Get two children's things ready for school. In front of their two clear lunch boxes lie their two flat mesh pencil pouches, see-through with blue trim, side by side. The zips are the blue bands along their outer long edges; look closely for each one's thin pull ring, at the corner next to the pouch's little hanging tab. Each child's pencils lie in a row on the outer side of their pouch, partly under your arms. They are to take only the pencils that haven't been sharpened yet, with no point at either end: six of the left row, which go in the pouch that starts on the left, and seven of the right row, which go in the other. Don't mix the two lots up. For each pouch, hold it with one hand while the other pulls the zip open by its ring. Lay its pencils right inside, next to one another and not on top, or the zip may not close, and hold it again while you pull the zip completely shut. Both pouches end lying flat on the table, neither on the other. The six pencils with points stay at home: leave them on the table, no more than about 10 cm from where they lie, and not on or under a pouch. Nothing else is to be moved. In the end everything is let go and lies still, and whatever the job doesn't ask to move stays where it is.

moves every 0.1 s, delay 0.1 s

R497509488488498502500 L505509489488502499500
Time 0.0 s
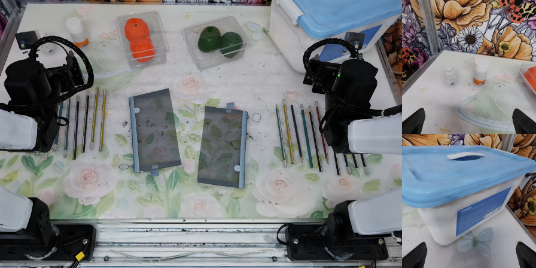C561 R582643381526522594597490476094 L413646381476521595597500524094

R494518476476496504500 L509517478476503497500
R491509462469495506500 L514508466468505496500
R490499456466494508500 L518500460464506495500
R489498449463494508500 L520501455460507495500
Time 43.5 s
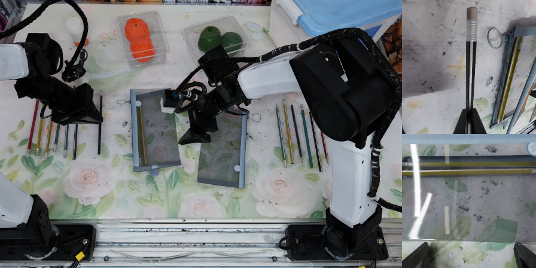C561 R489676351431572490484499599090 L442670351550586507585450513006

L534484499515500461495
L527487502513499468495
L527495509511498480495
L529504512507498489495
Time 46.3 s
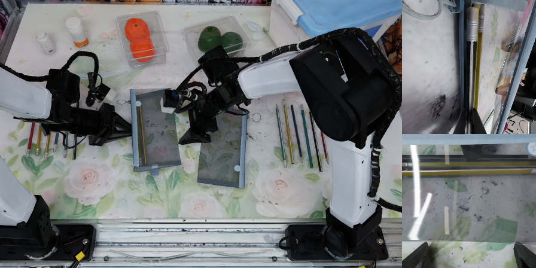C561 R489676351431572490484499599090 L462676348580558515557418508006

L509502504
L505505500498499502495
L501507497497499504495
L495506497496498506495
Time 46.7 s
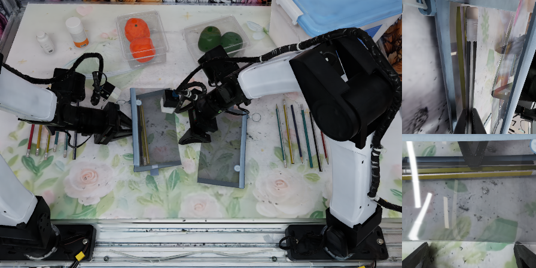C561 R489676351431572490484499599090 L465676349581557515556418506006

L491505497496498509495
L492503499497498509495
L494501501498498508495
L496501502499498507495
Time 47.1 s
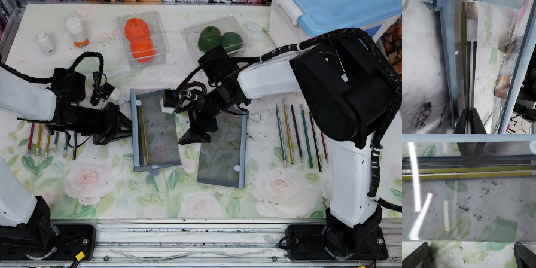C561 R489676351431572490484499599090 L464676348580559515558419508006

L497500503500499506495
L497500503500499505495
L497500503500499504495
L497500503500499504495
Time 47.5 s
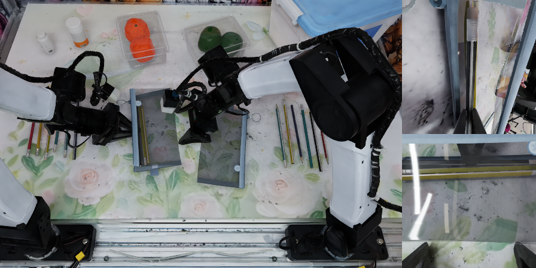C561 R489676351431572490484499599090 L464676348578560514560420508006

L497500503500499504495
L498499504501499503495
L498498504
L499498504
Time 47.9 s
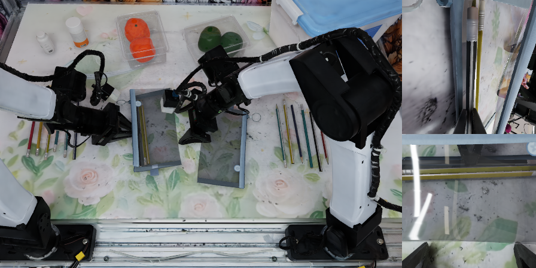C561 R489676351431572490484499599090 L464676348577563514562422509006

L500498503
L500498503
L501498502
L501499501
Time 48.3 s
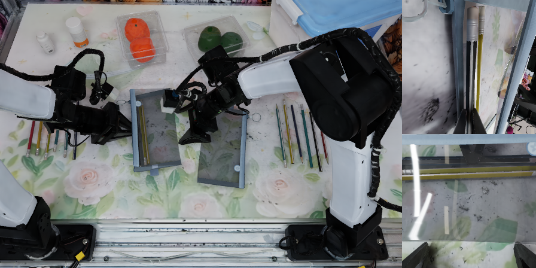C561 R489676351431572490484499599090 L463676348576564515563423509006

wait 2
L500501499499500501514
L499502498499500502505
L496502494497500504500
L491505490496500507500
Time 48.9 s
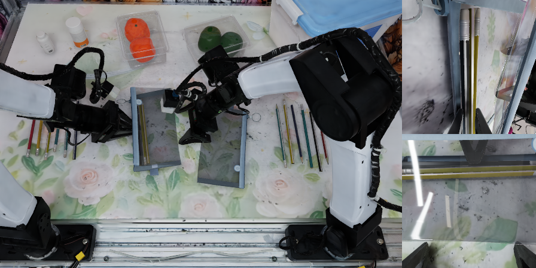C561 R490676351431572490484499599090 L464676349576563515563423509012

L483500484495502507500
L476495481494503508500
L465491480493502512500
L457488480492501516500
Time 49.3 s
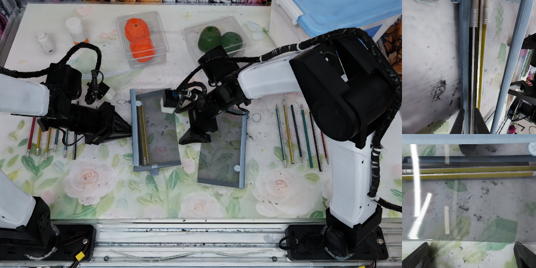C561 R489676351431572490484499599090 L459674346572568513567427510011

L449492485491501527500
L444497490489502536500
L440502496488502543500
L436505498487502546500
